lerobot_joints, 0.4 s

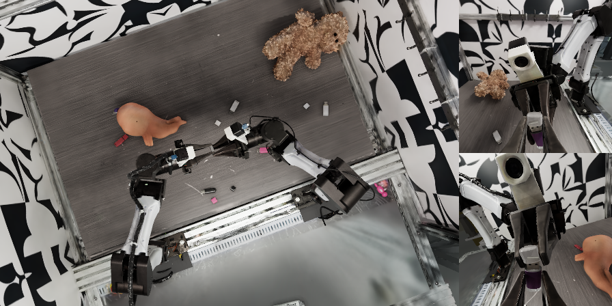R joints 27 89 36 60 -62 23, 249 -8 240, 0 100 5, 96 1 -29, 16. L joints -25 84 46 37 67 2, 257 9 266, -5 -100 -4, -100 5 1, 17. Camera 172 -28 1389, 5 -1 -100, -34 -94 0
{"right_j1.pos": 26.7, "right_j2.pos": 88.9, "right_j3.pos": 35.5, "right_j4.pos": 60.1, "right_j5.pos": -62.2, "right_j6.pos": 22.8, "right_grip.pos": 18, "left_j1.pos": -24.7, "left_j2.pos": 84.2, "left_j3.pos": 46.0, "left_j4.pos": 37.1, "left_j5.pos": 66.9, "left_j6.pos": 1.5, "left_grip.pos": 18}

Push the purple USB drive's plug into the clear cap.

{"right_j1.pos": 27.2, "right_j2.pos": 86.9, "right_j3.pos": 34.0, "right_j4.pos": 60.5, "right_j5.pos": -61.5, "right_j6.pos": 21.6, "right_grip.pos": 10, "left_j1.pos": -24.6, "left_j2.pos": 84.3, "left_j3.pos": 46.0, "left_j4.pos": 36.3, "left_j5.pos": 67.3, "left_j6.pos": 1.5, "left_grip.pos": 11}
